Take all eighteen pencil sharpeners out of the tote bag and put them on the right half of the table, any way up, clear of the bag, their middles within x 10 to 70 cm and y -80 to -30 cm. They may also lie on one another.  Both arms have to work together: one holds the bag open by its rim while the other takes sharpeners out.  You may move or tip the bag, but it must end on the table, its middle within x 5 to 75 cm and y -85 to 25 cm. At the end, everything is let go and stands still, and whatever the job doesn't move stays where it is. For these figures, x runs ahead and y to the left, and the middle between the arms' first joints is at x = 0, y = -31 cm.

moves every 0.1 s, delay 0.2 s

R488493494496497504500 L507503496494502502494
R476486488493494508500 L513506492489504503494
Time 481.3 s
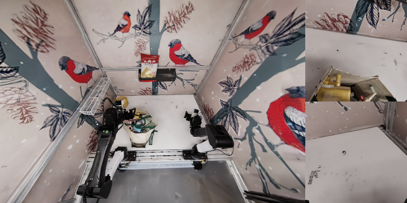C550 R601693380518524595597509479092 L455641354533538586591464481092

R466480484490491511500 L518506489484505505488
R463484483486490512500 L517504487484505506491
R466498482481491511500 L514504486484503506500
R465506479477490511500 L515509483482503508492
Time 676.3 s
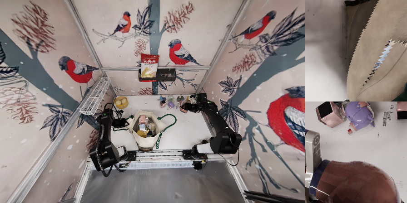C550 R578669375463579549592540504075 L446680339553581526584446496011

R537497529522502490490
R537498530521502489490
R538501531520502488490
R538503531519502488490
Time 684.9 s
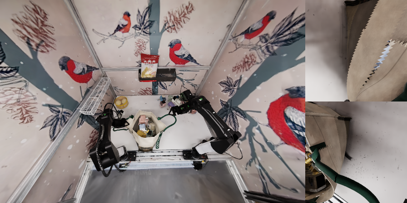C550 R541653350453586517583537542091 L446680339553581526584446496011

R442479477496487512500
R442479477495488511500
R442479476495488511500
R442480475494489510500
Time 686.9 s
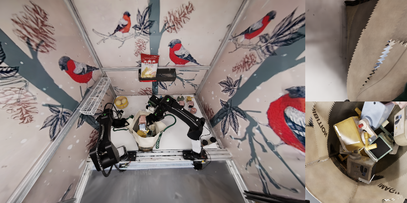C550 R498655329461590483571541557091 L446680339553581526584446496011

R478481486497496512500
R479482487497497512500
R480482488497497512500
R480482488497497512500
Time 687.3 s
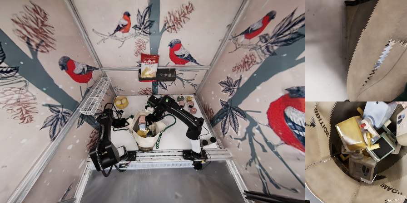C550 R497655329461590482571542557091 L446680339553581526584446496011

R480482488498497512500
R480482488498497512500
R482483490498497511500
R486484494499498509500
R491488498499499507500
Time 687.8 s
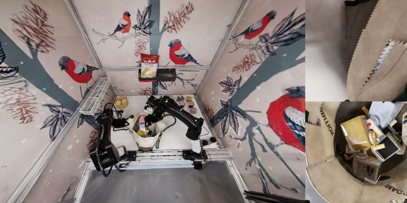C550 R495654327459589480569545557091 L446680339553581526584446496011

R495495499499499503500
hold
hold
R501503501
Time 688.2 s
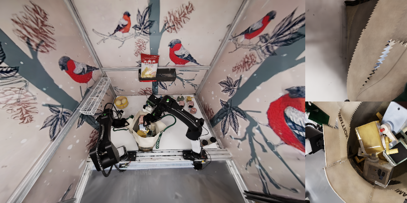C550 R492650325452585479565550557091 L446680339553581526584446496011

R502503501
R502502500
R502501500
R502501500
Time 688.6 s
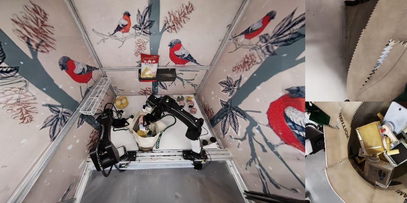C550 R491650326452585479565551557091 L446680339553581526584446496011

R502501500
R502502500
R501501500
hold
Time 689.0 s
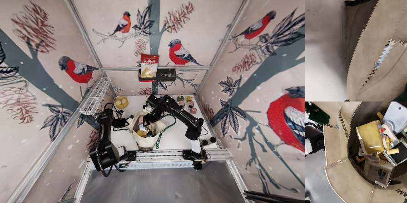C550 R491650325453585478565550557091 L446680339553581526584446496011

hold
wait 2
R501515496498500495500
R501530492495500490500
R502542488493500486500
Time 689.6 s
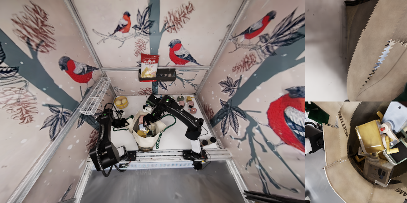C550 R492651325453586478565550557091 L446680339553581526584446496011

R500545487493501484500
R499545488493502484500
R499545488493502484500
R501546487493502484500
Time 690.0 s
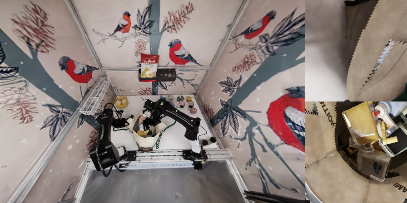C550 R493661322464589472570545555091 L446680339553581526584446496011

R502545487493502483500
R502545486494502485500
R502545485495502486500
R503545483496502486500
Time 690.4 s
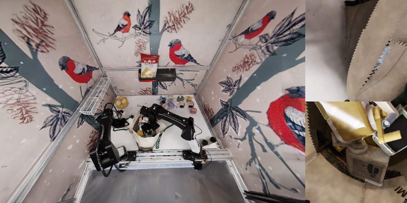C550 R492676317481591464577536552091 L446680339553581526584446496011

R500540485497503489500
R500536487498503491500
R501530489499503493500
R500524490500502494500
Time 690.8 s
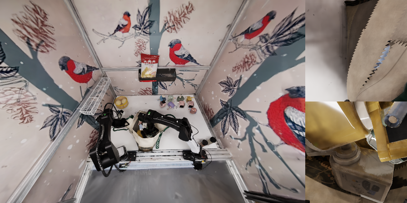C550 R493690312493591459581528551091 L446680339553581526584446496011

R500521491500502495500
R500519491499501495500
R501516491499501496500
R501514490499501496500
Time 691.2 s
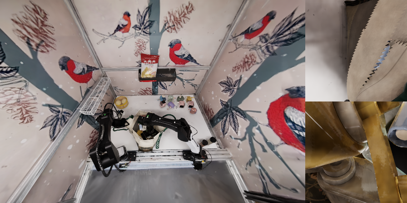C550 R493696310497591459583525549091 L446680339553581526584446496011

R501513490499501496500
R502513489499500496500
R502513489498500495500
R502514488498500495500
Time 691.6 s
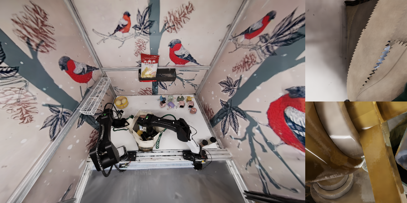C550 R493699309498591459584524549091 L446680339553581526584446496011

R502511489498500496500
R502508490498500497500
R502505491499500497500
R502505491499500497500
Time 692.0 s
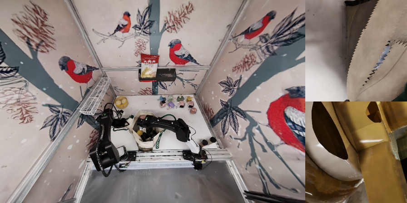C550 R493701308499591459584523549091 L446680339553581526584446496011

R502505491498500497460
R502504491498500497460
R503504491498500497460
R503504492498500497460
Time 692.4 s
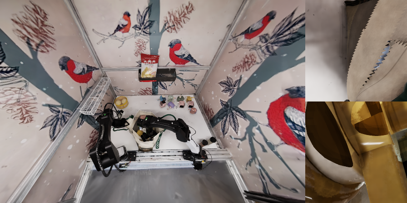C550 R493701308499591459584522549087 L446680339553581526584446496011

R503504492498500497460
R503504492498500497490
R503504492498500498490
R503504492498500498490
R503504492498499498490
R503504492498499498490
R503504492498499498490
R503504492498499498490
R503504492498499497490
R502489496498499499490
R502475499499499500490
R500456506500500505490
R498438512502500511490
